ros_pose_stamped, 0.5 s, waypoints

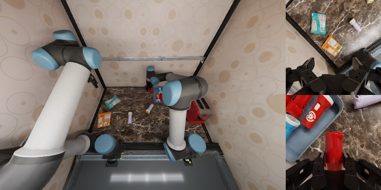R 592 -24 127, 1 0 -100, -66 75 -1, 34. L 319 396 468, 0 0 -100, -65 -76 0, 85. Camera -127 56 884, 64 -1 -77, -1 -100 0
right_pose: {position: {x: 0.5919, y: -0.0238, z: 0.1268}, orientation: {x: -0.351, y: 0.936, z: -0.001, w: 0.005}}
right_gripper: {position: 0.0340}
left_pose: {position: {x: 0.3187, y: 0.3959, z: 0.4683}, orientation: {x: -0.939, y: 0.345, z: 0.002, w: 0.002}}
left_gripper: {position: 0.0849}

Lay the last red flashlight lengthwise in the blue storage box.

right_pose: {position: {x: 0.6586, y: -0.1219, z: 0.1197}, orientation: {x: 0.029, y: 1.000, z: -0.001, w: 0.000}}
right_gripper: {position: 0.0001}
left_pose: {position: {x: 0.3188, y: 0.3959, z: 0.4682}, orientation: {x: -0.939, y: 0.345, z: 0.002, w: 0.002}}
